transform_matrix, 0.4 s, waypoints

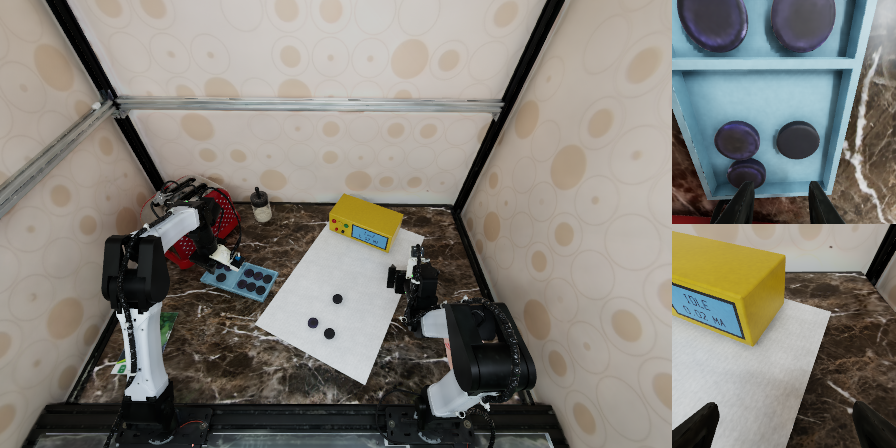R 389 -310 88, 90 -8 -42, -7 -100 4, 94. L 422 298 45, -2 4 -100, -95 32 3, 37. Camera -115 -70 845, 67 -2 -74, -1 -100 2
right matrix: 0.425 -0.075 0.902 0.389 0.003 -0.996 -0.084 -0.310 0.905 0.038 -0.424 0.088; gripper: 0.094
left matrix: -0.322 -0.947 -0.023 0.422 -0.946 0.321 0.038 0.298 -0.028 0.034 -0.999 0.045; gripper: 0.037

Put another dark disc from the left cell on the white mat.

right matrix: 0.425 -0.075 0.902 0.389 0.002 -0.996 -0.084 -0.310 0.905 0.038 -0.423 0.089
left matrix: -0.318 -0.946 -0.065 0.402 -0.937 0.324 -0.131 0.286 0.145 0.019 -0.989 0.030
